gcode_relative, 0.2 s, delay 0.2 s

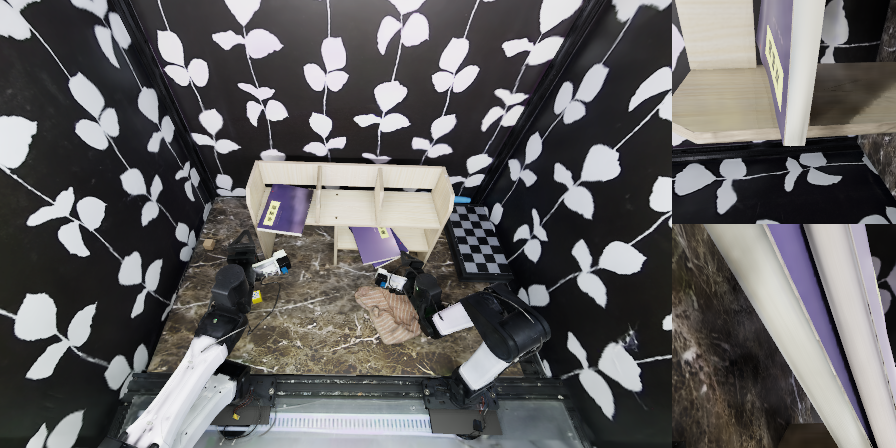R 364 -168 89, 93 25 -27, 34 -26 90, 91. L 312 283 268, 99 9 -11, -11 -1 -99, 76. Camera -113 52 893, 63 -1 -78, 1 -100 2

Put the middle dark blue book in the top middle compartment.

T1 G91 G1 X-1.4 Y10.0 Z1.4 A-0.1 B-0.4 C0.4 S91.0
T2 G91 G1 X9.0 Y25.7 Z-5.6 A0.3 B6.1 C0.4 S77.2
